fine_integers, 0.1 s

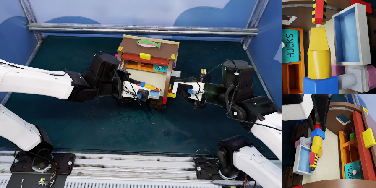R 184 -138 203, 55 77 -33, 65 -14 75, 28. L 251 4 139, 59 -64 -50, -52 18 -84, 17. Camera -296 -34 686, 67 3 -74, 4 -100 0
18403,-13842,20332,-15201,-20426,-18077,2768,25070,378,13927,-12222,22153,-14244,1680

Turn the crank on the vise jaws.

18413,-13843,20348,-15189,-20447,-18096,2806,24170,1000,12159,-13349,23234,-13088,0
